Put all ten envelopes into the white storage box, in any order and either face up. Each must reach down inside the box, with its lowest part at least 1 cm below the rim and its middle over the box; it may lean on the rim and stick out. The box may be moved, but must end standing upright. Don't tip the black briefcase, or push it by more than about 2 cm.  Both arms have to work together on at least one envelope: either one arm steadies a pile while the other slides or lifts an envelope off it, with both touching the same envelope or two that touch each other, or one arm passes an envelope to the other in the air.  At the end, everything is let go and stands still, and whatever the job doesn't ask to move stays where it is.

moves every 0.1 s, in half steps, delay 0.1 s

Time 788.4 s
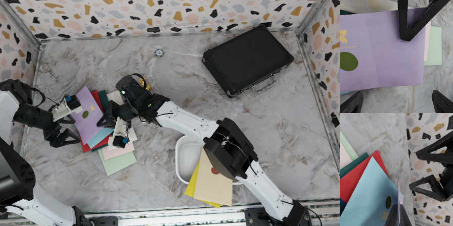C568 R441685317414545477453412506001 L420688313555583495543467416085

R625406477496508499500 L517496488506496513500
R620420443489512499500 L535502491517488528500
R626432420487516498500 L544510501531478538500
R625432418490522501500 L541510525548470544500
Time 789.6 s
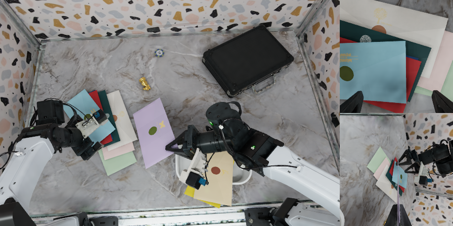C568 R499660288412548498452414520001 L433694310529591529562505422085

R631492418474532491500 L494488514507496502500
R631500416472532490500 L497488509506498500500
R639506409469532489500 L498490507
R647514402467534488500 L497492505
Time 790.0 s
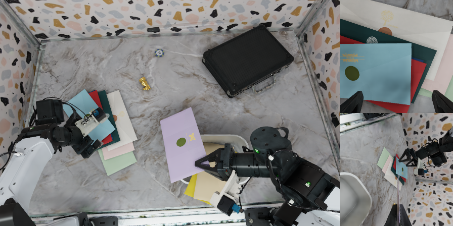C568 R521651274412547511458414528001 L433693312527591533564508424085

R638524407464534486500 L498496501
R624534410462532487500
R581540438464524486500
R545532458470514491500
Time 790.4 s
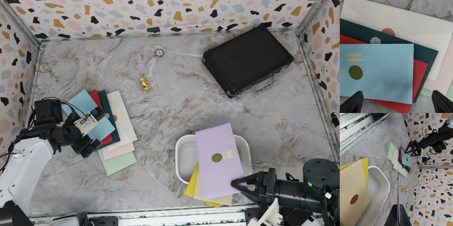C568 R540650263416550523461417540001 L432692312527590533565509424085

R517522474475504495500
R507512483483504499500
R502504487489502504500
R501500489491502505500
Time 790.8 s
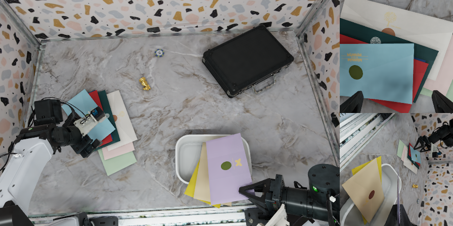C568 R542653261419554520458421545001 L432692312527590533565509424085

R501500491493502504500
R499500492495500504500
R500500494
hold
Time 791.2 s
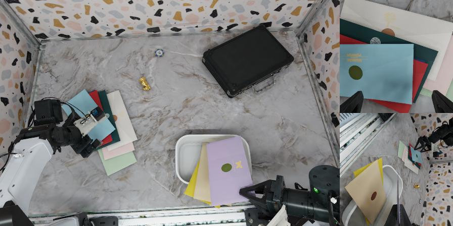C568 R542653260418554519460422548001 L432692312527590533565508424085

hold
hold
hold
hold
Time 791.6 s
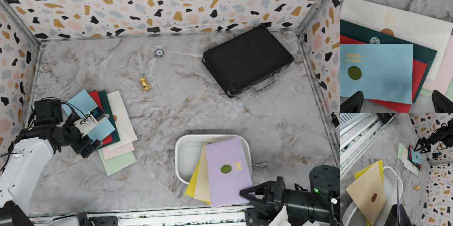C568 R542653259417553518460422548001 L432692312528590533564508424085

hold
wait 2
R500532506 L493500511501502502500
R500562513 L487502519501506502500
R499584517 L488502516500506500500
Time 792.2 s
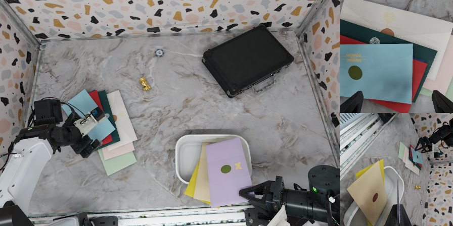C568 R543658260418555518460423550001 L432691313527590534564510424085

R495580518505498503500 L495510510
R492542513508494506534 L502516499494504500500
R490510509510494505534 L503514497494502500500
R492486507511494507522 L504514499
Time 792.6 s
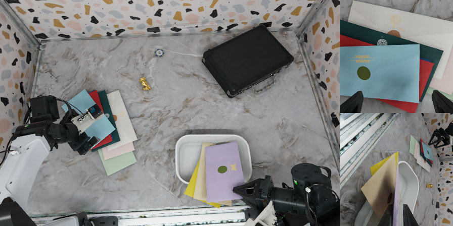C568 R543670262419556518459425552023 L431691315528590535563511423085

R493488504508496504500 L502514499
R494490502505496503500 L502512499
R497492503 L500506500
R507484483
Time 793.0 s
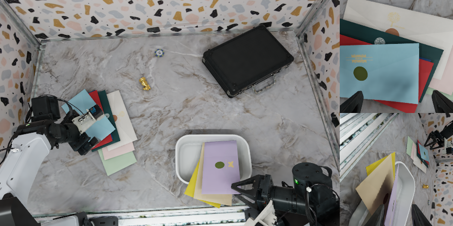C568 R542669262418554519460423549034 L431692314528590533563508423085

R516474459
R525464440
R532462429
R506454467492504496500
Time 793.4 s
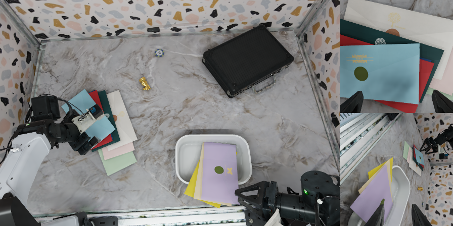C568 R544664257416550518461419543034 L431692315528590533563509423086

R478444511489508493500
R438462562490514495500
R411478608495526497500
R392506615503518503500
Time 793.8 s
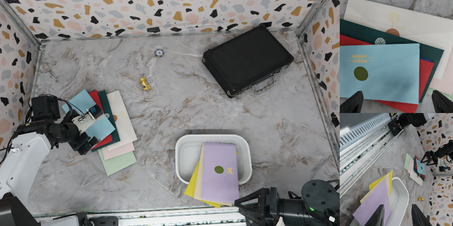C568 R539658254417555509454423545034 L431692315528590533563509423086

R382518609509508508500
R379524606511504513500
R374518605514500517500
R374512604514498519500
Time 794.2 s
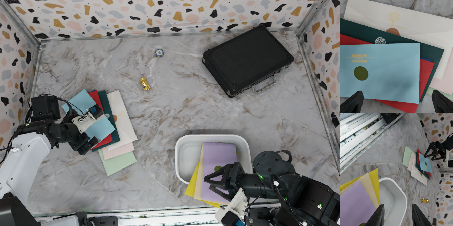C568 R522666268420559509452428549034 L430692315528590533563509423086

R371506602515496520500
R369498603517496522500
R365484604519494526500
R363484605519494526500
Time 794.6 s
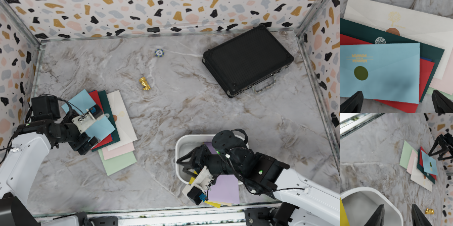C568 R504677282420560506450429549034 L430692315528590533563509423086

R369496601515494520500
R372506600514494517500
R376512597511494515500
R379518595511494513500
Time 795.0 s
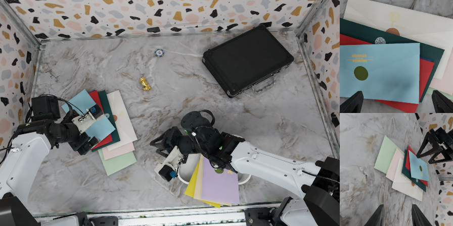C568 R484682297417555505453424545034 L430692315528590533563509423086

R383524592507492510500
R377534596507492508500
R372544600504492507500
R391558585501494504500
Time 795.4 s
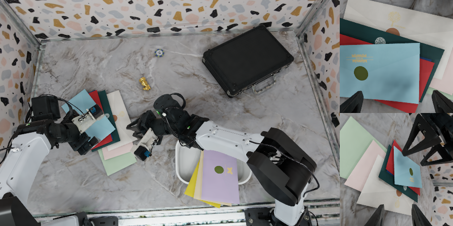C568 R463687313413550503455420540034 L430692315528590533563509423086

R413570570498494501500
R455556537
R481534519
R499516504
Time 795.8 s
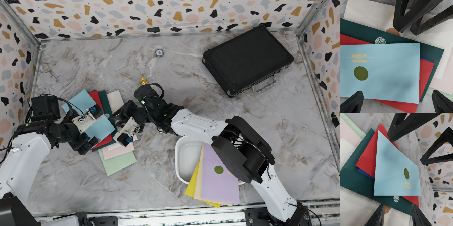C568 R450695323412548501456419538034 L430692315528590533563509423086

R497506505
R498506507
R498506507
R500508506
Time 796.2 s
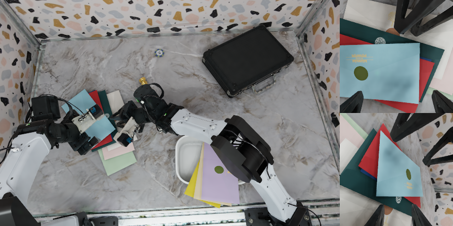C568 R449695323412548500455419538034 L430692315528590533563509423086

R501514504
R503516501
R501512502
hold
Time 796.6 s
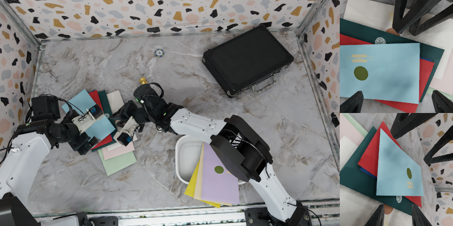C568 R450697323413549500455420539034 L430692315528590533563509423086

R499496503
R499494503
R500496500
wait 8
L493520492503502501500
L486538483
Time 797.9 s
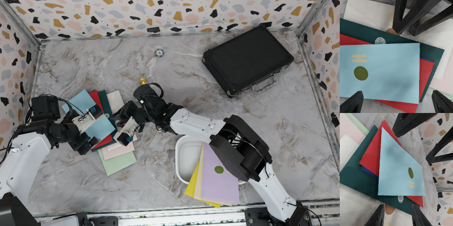C568 R449697323413549500454420539034 L430692315528590533563509423086

L486558483
L489562493
L492544507509500501500
L493526511509500501500
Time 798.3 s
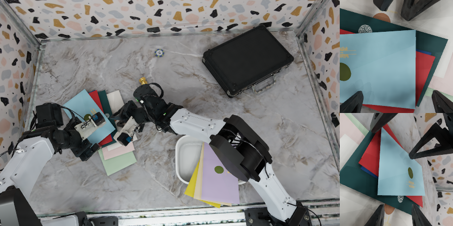C568 R449697324413549500455420539034 L430701311528591530562507422086

L494512513509500503500
L493510511507500502500
L492514502
R500496500 L489516499498500501500
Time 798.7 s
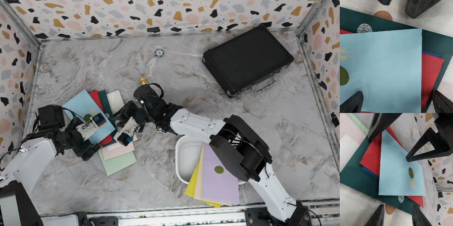C568 R450697323413549500454420539034 L430703312527591532562509422086

R498496501 L487514504
R498496501 L482512510496500499500
R498496501 L484526495486500496500
R498496501 L483540478475498495500
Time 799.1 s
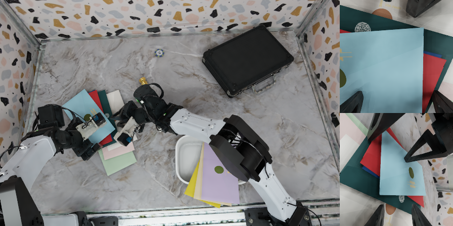C568 R450697323413549500454420539034 L429704313530591530562506422086

R500496500 L489550459472498497500
R498496501 L496558442465496496500
R498496501 L503560430463496497495
L507560424463496497495
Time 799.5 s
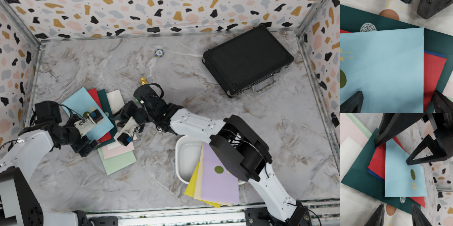C568 R450697323413549500454420539034 L428704315532590530561504421085

L509562417461496498491
R500496500 L511564410457496497492
L510560413454494494490
L509554415448492489492
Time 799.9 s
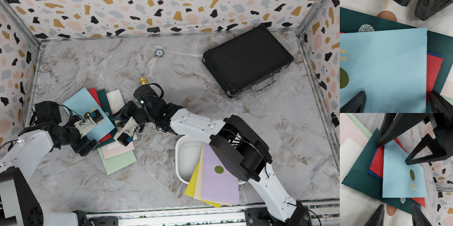C568 R450697323413549500454420539034 L429704315533590530561504421077

L505548425443492485494
L501542432439492480500
L501538439438494478493
L500536441440496475493
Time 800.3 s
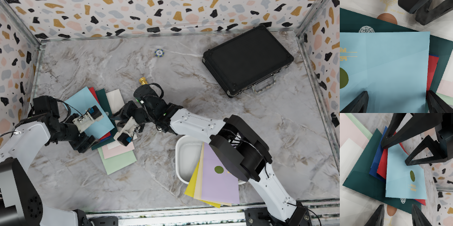C568 R450697323413549500454420539034 L429703316541589520561490421071

L499536446440496475495
L495536451441498475500
L496540455444498476493
L496540455446500477494
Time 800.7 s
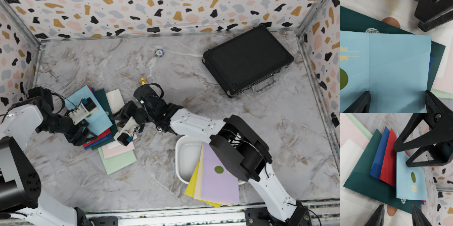C568 R450697323413549500454420539034 L428701318551585508559472424066

L496542461449502479495
L493542466449504479500
L495546464458504486500
L497550459467504494500
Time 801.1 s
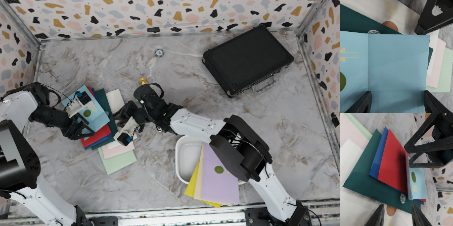C568 R450697323413549500455420539034 L427700319563578495554452431063

L497554457475504500500
L495556459478504503500
L495556459476504504500
L495556459476506504500
L495556459476506504500
L495556459476504504500
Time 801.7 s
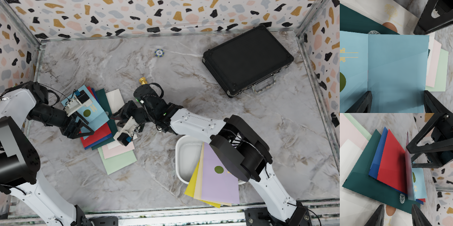C568 R450697323413549500455420539034 L427699319565576494553449432063

L495556459478504505500
L495556459478504505500
R493494498504500499506 L495556459477504505500
R487488494506498500506 L495556459477506505500
R463488495506498500500 L495556459477504505500
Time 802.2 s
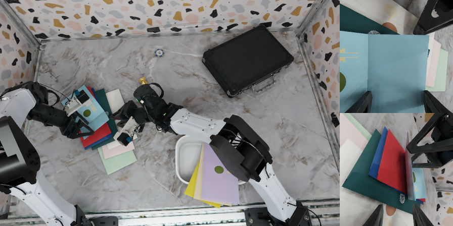C568 R450697324413549500455420539038 L427699319565575494553449432063

R441488500506498500500 L495556459477504505500
R428494498 L495556459477504505500
R434532492 L495556459477506505500
R462578487491500486500 L495556459477506505500
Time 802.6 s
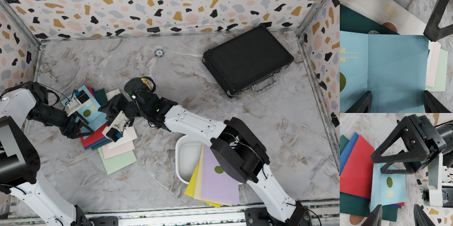C568 R440684325410543503460414532039 L427699319565575494553449432063

R480594492488502483500 L495556459477504505500
R494582496489502485461 L495556459477504505500
R495562497492502488461 L495556459477504505500
R496552495495502491484 L495556459477506505500
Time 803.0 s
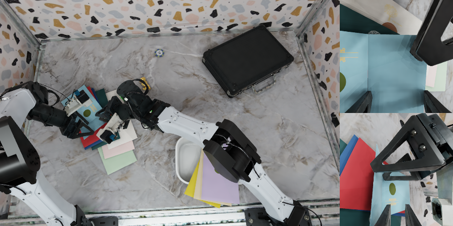C568 R437689325411546502458416534009 L427699319565575494553449432063

R496552495495502491500 L495556459477506505500
R498554494495500491500 L495556459477504505500
R498554492495500491500 L495556459477504505500
R498546492496500493500 L495556459477504505500
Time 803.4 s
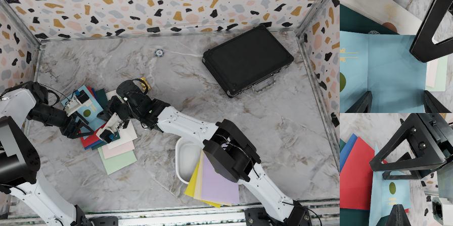C568 R437690325412547502457417535000 L427699319565575494553449432063

R498528492496500495500 L495556459477506505500
R497498497 L497508478489502504510
R499482498 L497458497500500500510
R506454498518488498500 L482430485503500503521
